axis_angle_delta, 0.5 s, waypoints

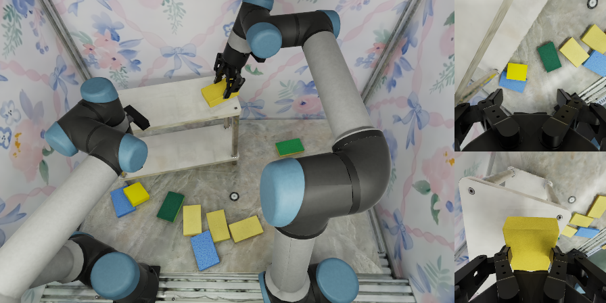R 535 21 410, -13 36 -92, -86 -50 -7, 53. L 329 310 298, -3 3 -100, -67 -75 0, 85. Camera -147 -28 1034, 57 3 -82, 3 -100 -2

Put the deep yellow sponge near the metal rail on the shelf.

right position: 9.1 2.4 -0.8; rotation: 0.21 0.30 -0.93 17.6; gripper: 4.2
